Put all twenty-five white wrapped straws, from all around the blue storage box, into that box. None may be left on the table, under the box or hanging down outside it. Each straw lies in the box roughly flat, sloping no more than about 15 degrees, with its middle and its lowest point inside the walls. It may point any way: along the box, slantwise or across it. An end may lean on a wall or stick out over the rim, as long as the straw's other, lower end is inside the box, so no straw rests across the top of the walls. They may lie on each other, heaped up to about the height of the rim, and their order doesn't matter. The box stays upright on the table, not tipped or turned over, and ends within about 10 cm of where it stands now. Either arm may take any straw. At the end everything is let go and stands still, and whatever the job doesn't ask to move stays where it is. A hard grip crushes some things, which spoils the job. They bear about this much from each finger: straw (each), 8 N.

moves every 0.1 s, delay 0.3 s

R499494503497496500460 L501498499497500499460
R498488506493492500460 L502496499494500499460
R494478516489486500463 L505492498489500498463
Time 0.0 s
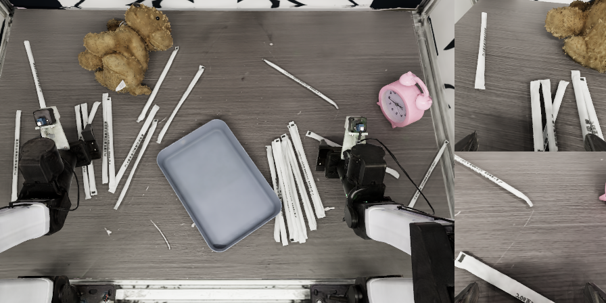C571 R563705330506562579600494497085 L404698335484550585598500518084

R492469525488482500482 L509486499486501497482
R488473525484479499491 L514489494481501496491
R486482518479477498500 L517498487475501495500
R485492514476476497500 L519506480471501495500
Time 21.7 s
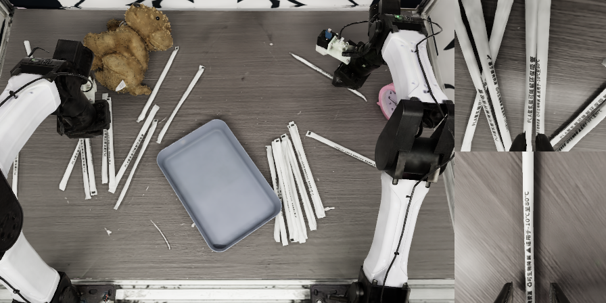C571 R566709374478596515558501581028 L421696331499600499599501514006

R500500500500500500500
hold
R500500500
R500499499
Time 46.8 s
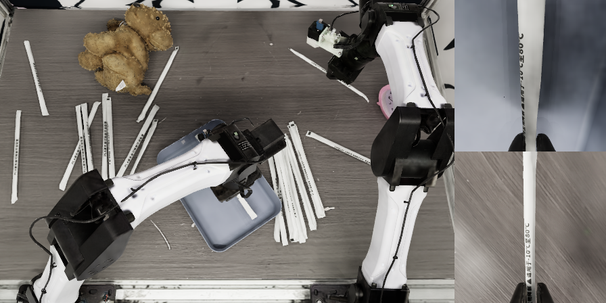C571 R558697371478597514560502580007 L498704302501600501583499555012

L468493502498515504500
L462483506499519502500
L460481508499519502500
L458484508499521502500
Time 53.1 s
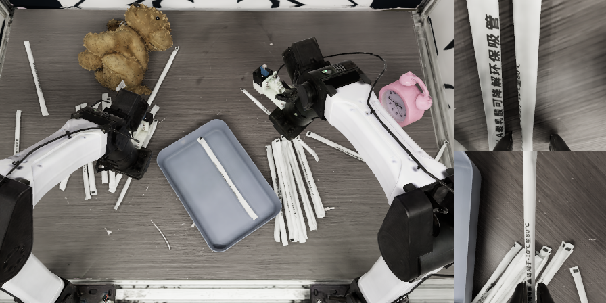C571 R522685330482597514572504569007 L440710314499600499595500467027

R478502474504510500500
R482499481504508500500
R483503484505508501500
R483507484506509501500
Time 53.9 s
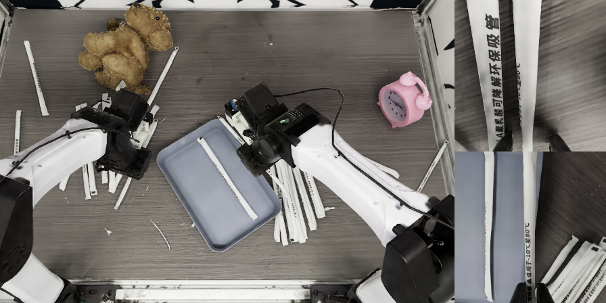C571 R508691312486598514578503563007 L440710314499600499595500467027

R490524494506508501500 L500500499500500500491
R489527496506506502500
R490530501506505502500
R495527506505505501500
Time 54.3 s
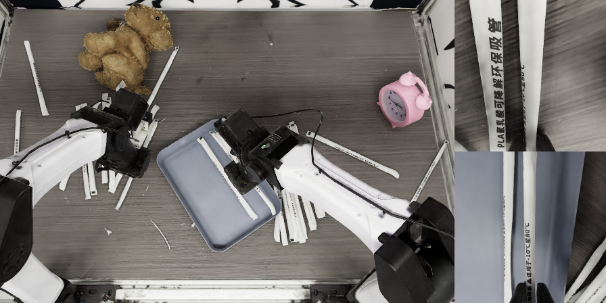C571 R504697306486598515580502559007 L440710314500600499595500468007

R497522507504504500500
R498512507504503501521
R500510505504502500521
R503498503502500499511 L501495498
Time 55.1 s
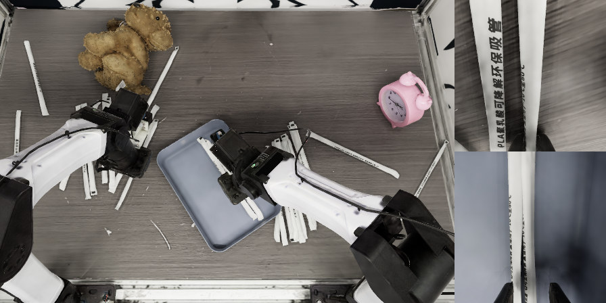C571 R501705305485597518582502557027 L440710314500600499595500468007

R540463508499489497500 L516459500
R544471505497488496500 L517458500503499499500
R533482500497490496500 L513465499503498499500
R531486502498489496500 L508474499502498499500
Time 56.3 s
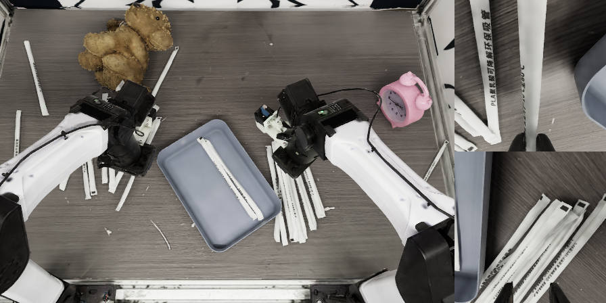C571 R529691314491599506570502571027 L444699312498600497595500468007

R533502506499487497500
R539505508498487497500
R532505507498490497500
R531508506497489496500
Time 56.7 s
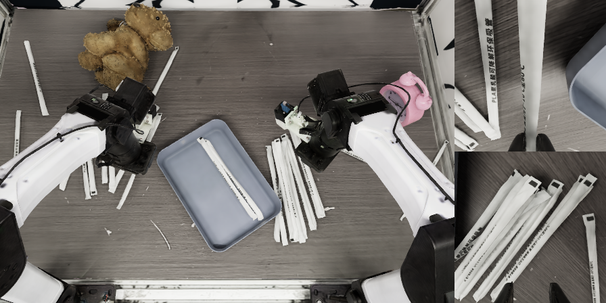C571 R542690317492600505563501577027 L445697312499600499595500468007

R534510506497488496500
R538511507497488495500
R535510506498490495500
R528510505498490495500
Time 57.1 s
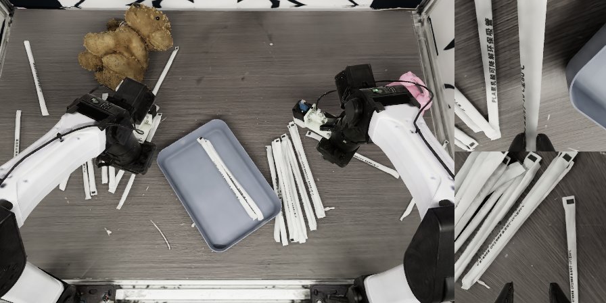C571 R551692319493600503559502581027 L445697312499600499595500468007

R523511505499491496500
R521511506499493496500
R520511505500494497500
R517509505500495497500
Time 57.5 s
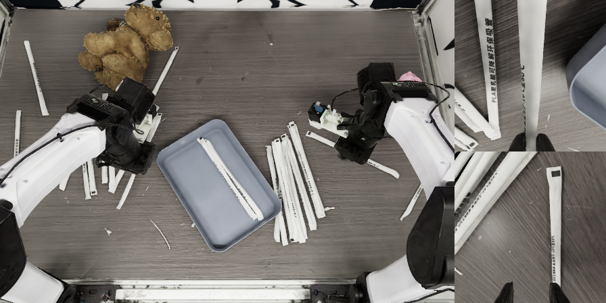C571 R561695321496600499553503585027 L445697312499600499595500468007

R514507505500496497500
R512507503500496497500
R512507503500497497500
R512506503500497497500
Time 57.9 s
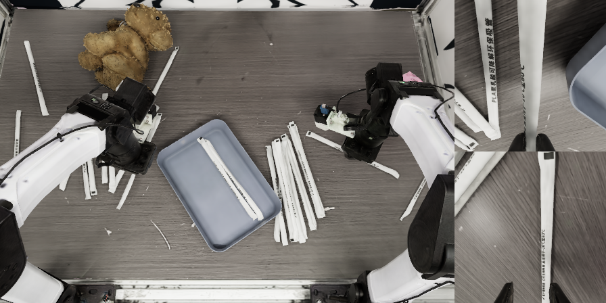C571 R566698322497600499549503587027 L445697312499600499595500468007

R513507502499497497500
R510506501499498498500
R508504501
R506502501
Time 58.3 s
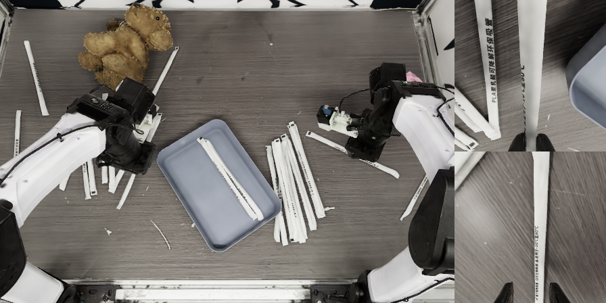C571 R568700323498600499547502588027 L445697313499600499595500468007

R504502501
R504502501
R504502500
R503501500
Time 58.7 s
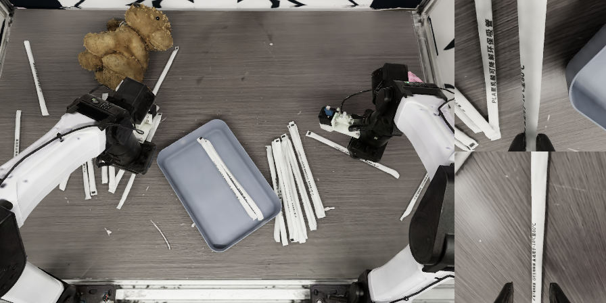C571 R569701323498600499546502589027 L445697313499600499595500468007

R502500500
hold
hold
hold
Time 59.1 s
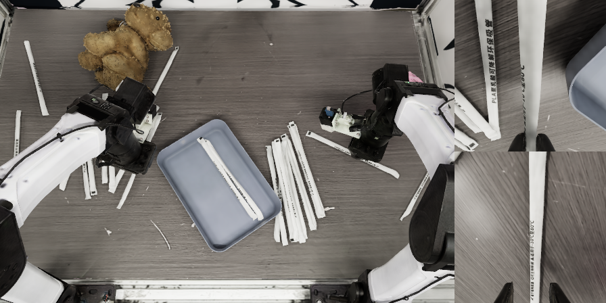C571 R570701323499600498546502589027 L445697313499600499595500468007

R500504501 L506493498500495500500
R501507503 L512485497500490500500
R501513503 L525478495500483500500
R500517502 L533475493500479500500
R500515500500501500500 L528481491498480500500
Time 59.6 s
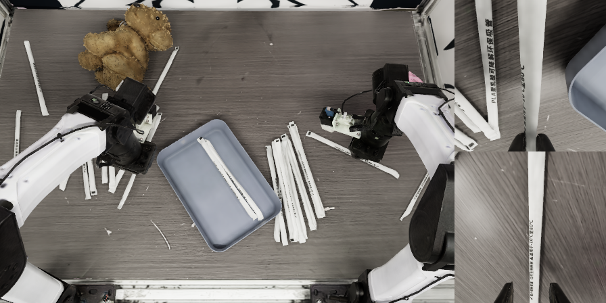C571 R571702324500600498545502589027 L446696312499600499596500470007

R499515497 L528487488497477501500
R499516495 L529489486496475501500
R499515494 L527490488497477501500
R499514494 L531490487498477501500
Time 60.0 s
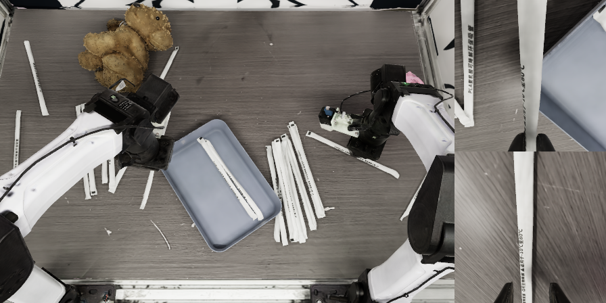C571 R571705326500600499546501589027 L457690312501600502599499483007

R499512494 L532490488498475501500
R499510494 L529493489497477501500
R499509493 L531497489497476501500
R499508492 L531501488497475501500
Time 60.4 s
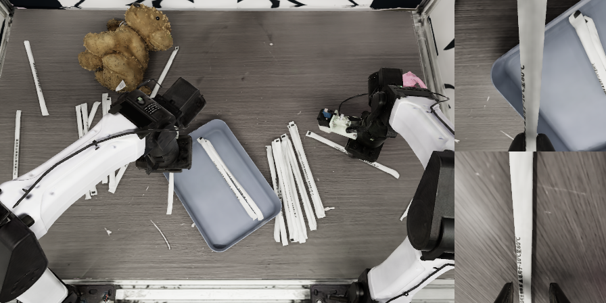C571 R571708326500600500546500589027 L467687309500600501600500503007

R499508492 L527502489497478501500
R499507492 L527510488498477501500
R499507491 L526518489498475501500
R499506491 L522518492498478501500
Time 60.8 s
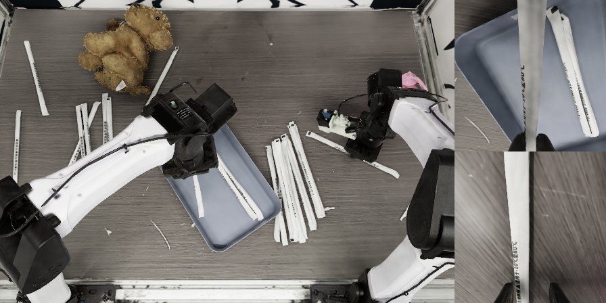C571 R571709326500600501546500589027 L480687307500600501597500525007

R499506491 L520526495499479500500
R499504493 L516530498500479499500
R499502496 L511525499500483499500
R499501498 L507530497499488500500
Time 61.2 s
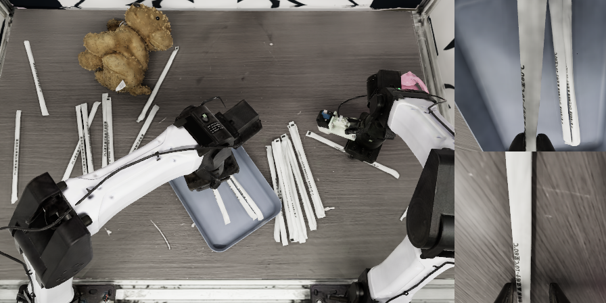C571 R571710325500600500546500589027 L487693303498600499591503541007

L504534497499493500500
L502529497499496500500
L501523497
R499500499500500500481 L502513498500498499520
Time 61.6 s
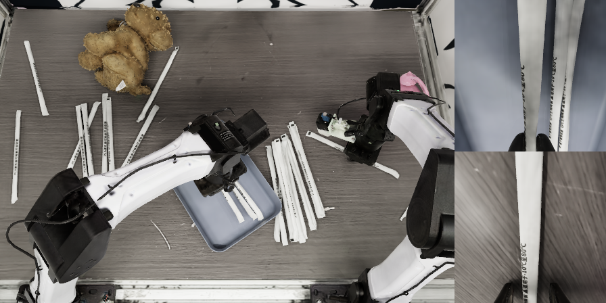C571 R571710324500600499546501589027 L490701304499600499584501553007

R499500499500500500481 L501508498500499499520
R499500498499500500491 L497499497499502500511
R499500497 L494491498498506501500
R499499497 L484483503498512501500
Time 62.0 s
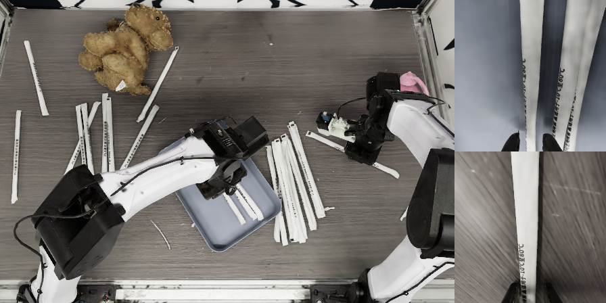C571 R571710325500600499546501589013 L491707304499600500583501555021

R500500497 L474475508498517501500
R500500497 L465471513499521500500
R500499497 L458468517500523499500
R499499497 L462472512500521499500
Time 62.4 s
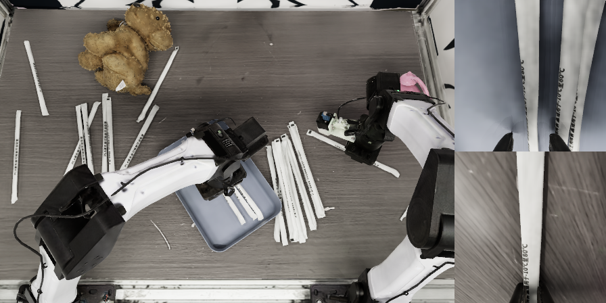C571 R571710325500600499547500589007 L489707304498600499587502550026

R499495497 L461479510499523500500
R499491496 L460484510498525501500
R499489496 L463486508498523501500
R498482497 L461486510499523500500
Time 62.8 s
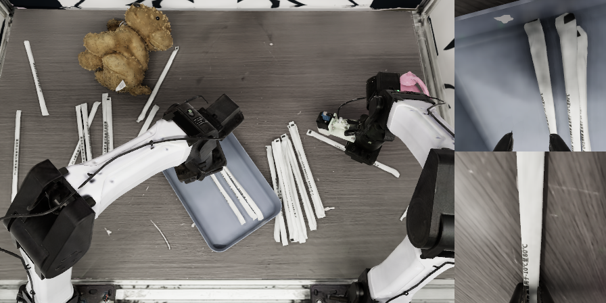C571 R571710325500600499547501589007 L478700311500600500595500532026

R498474500503500500500 L460485510499524500500
R498472504505500500500 L464486509499522500500
R496465504507500499500 L462487511499523499500
R494460503508500499500 L461490511499525499500
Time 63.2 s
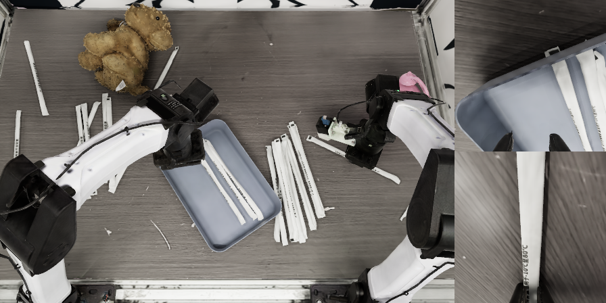C571 R571709320499600492547507588007 L467698316499600499599501512026

R494462504508500499500 L465490508500523499500
R496470507507500499500 L464492510500523499500
R499480510507500500500 L467493509500523499500
R500486512506500500500 L469494510500522499500
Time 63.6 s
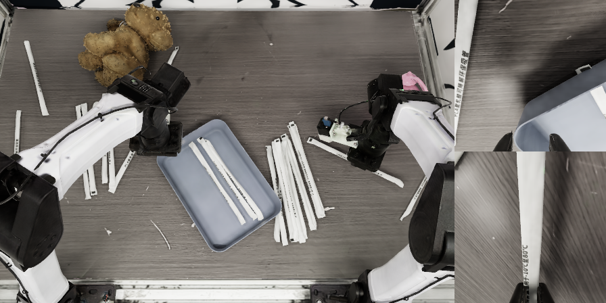C571 R569703317499600492547507588007 L457698322499600498600501496026

R500487513507499500500 L477494506500517499500
R500487514507499500500 L483499503501515499500
R500487515508499500500 L487502502501512499500
R500488514507500500500 L487505503501510499500
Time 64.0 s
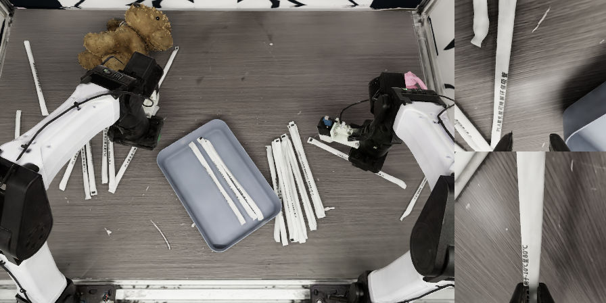C571 R569700316500600492547507588007 L447698326499600498597501478026

R500491511506500500500 L487503505501508499500
R499496508504500500500 L489503505501507499500
R499499505 L490504503500506499500
R499501503 L491506502500506499500
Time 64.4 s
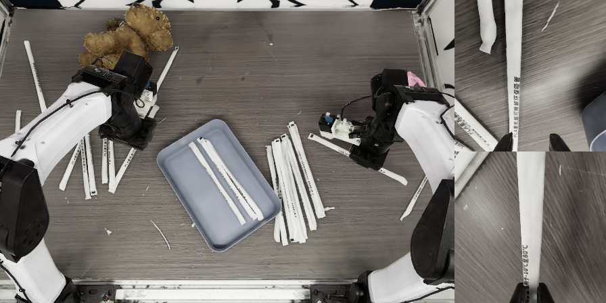C571 R569697318500600496547503588007 L443699327499600498594500466026

R499501502 L490507501499505500500
L490508501499505500500
L493507500499504500500
L494506499
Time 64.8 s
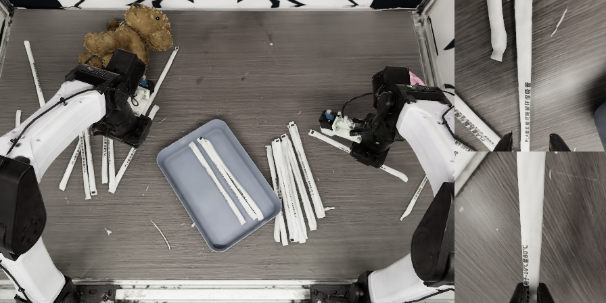C571 R569697319500600498547502588007 L441700329499600499593500462026

L496505498
L496504498
L496504497
L496504497
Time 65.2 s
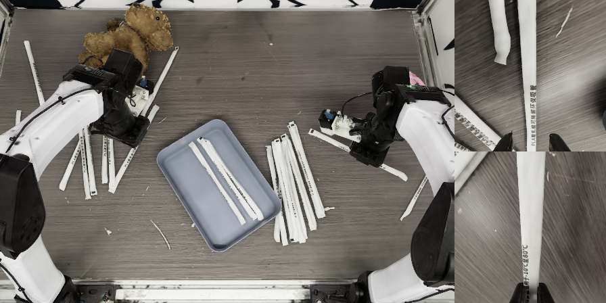C571 R569697320500600499547501588007 L440701330499600500591500459026

L497503498
L498502499
hold
hold
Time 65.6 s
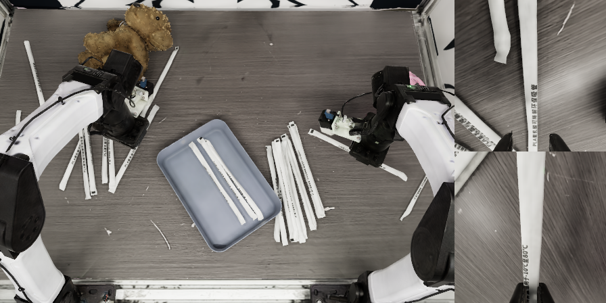C571 R569697320500600499547501588007 L439701329499600499591500458026

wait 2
R494494498499501500500 L499502495
R488488497499503500500 L497504490500498499500
R475481495500506500500 L497509487
R467477493500508500500 L497510490502496499500
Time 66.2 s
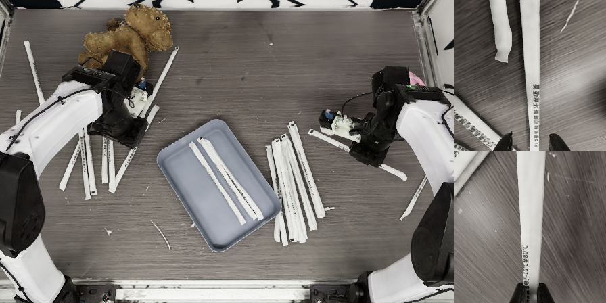C571 R569697320500600499547501588007 L439702329499600498591500458026

R471479492500508500500 L500503497505496498500
R471480492499510500500 L502498504507496498500
R469483491498512499500 L503495509507497498500
R464482490499512499500 L503496509506498498500
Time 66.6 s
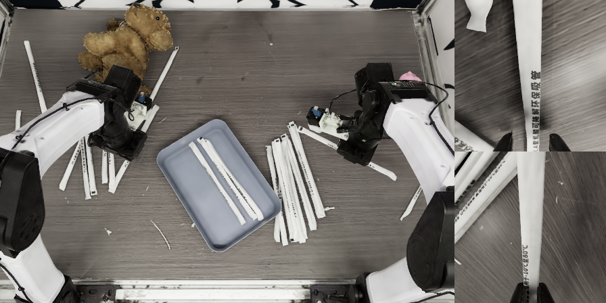C571 R558692319500600499549501587007 L436710322497600492591499459026

R473486491499510499500 L503496508505498498500
R475488491499511499500 L503497507505498498500
R472487492499512499500 L503499506505498499500
R466486493500513499500 L502500506504498499500
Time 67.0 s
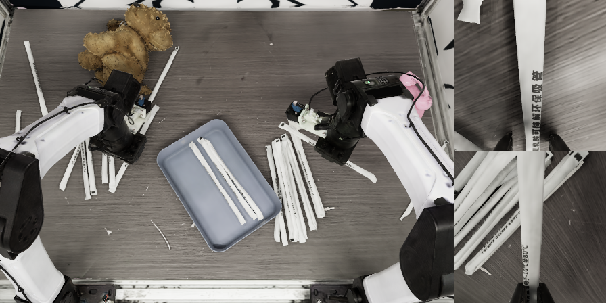C571 R546688317500600499554501584007 L436710322498600494592500460026

R473489494500510499500 L502500506504498499500
R474495493499511499500 L503501506504498499500
R472498492498512498500 L503501506504498499500
R464498493498512498500 L503502506504498499500
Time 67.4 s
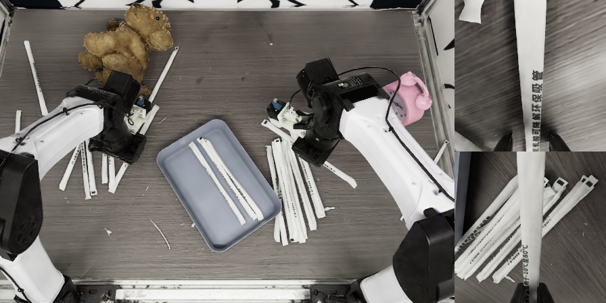C571 R535684316499600500560500580007 L436710322498600495592500460026

R472501495498510498500 L503502506503498499500
R474506496497511498500 L503502506503499499500
R472508495497512497500 L503502506503499499500
R464509496498512498500 L503502506503499499500
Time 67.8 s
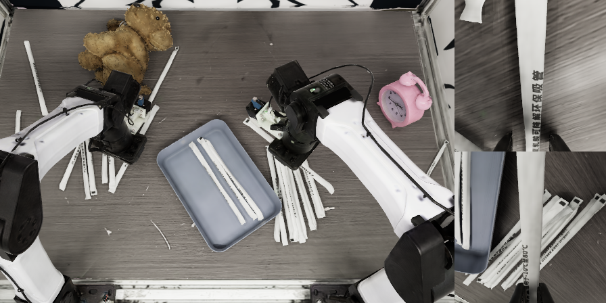C571 R525682314499600501565500576007 L436710322498600495592500461026

R471508496499509498500 L503502506503499499500
R474514497499510498500 L503502506503499499500
R473519499499512498500 L503502506503499499500
R466524500500512498500 L503502506503499499500
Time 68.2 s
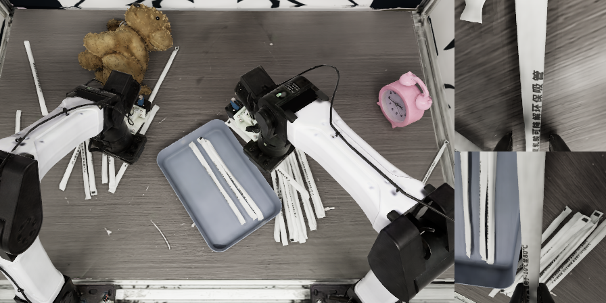C571 R514683312499600499571501570007 L436710322498600495592500461026

R473520501500509499500 L502502506503499499500
R477525503501509499500 L502502506503499499500
R481531505502510500500 L502502506503499499500
R481535506502509499500 L502501506503499499500
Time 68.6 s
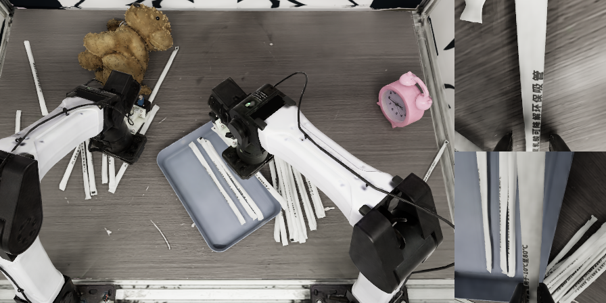C571 R505688309501600497576501564007 L436710322498600495592500461026

R485541503501507499500 L503501506504499499500
R491544502501504498500 L502501506503499499500
R497537503501503498500 L502501506503499499481
R499529504 L502501506503499499481
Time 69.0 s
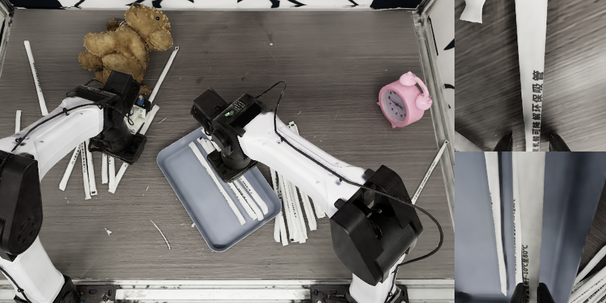C571 R498694309500600498581501559007 L436710322498600495592500461026

R499520505501501499520 L503501505503499498491
R501515503501501499520 L502501503
R506500501501505498511 L502501502
R512486500500509498500 L502501502
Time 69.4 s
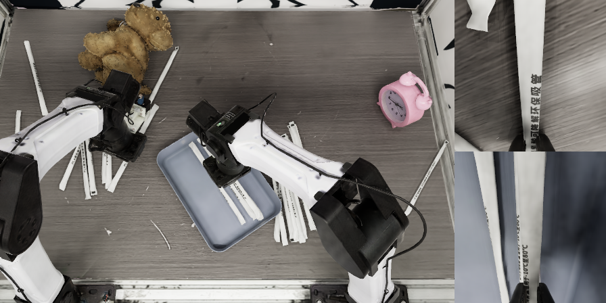C571 R497703309500600498583501556012 L436710323498600497592500461007

R524477498501513498500 L502501502
R534469497502515499500 L502501502
R541464498503516499500 L502501502
R535474498502513498500 L502501502
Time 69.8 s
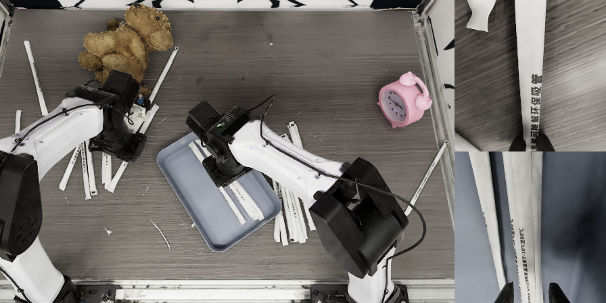C571 R497702308500600498585501552027 L436710323498600497592500461007

R537485496500513498500 L503498502
R542494493500513497500 L503494502
R550494491500515497500 L504491502
R541492496501512498500 L504491502
